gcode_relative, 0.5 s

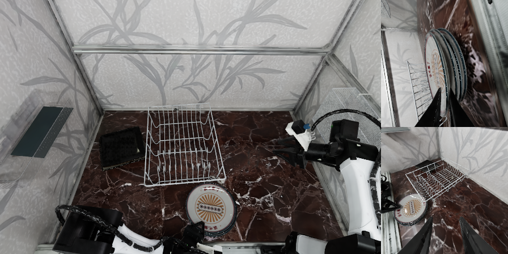R 283 -250 295, 50 72 -49, 82 -57 -1, 47. L 91 17 53, 73 -48 -50, -44 23 -87, 14. Camera -117 65 882, 64 -1 -77, 0 -100 1

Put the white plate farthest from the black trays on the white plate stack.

T1 G91 G1 X0.0 Y0.0 Z0.0 A0.0 B0.0 C0.0 S47.4
T2 G91 G1 X-7.1 Y4.9 Z7.2 A0.0 B-0.1 C0.1 S12.5
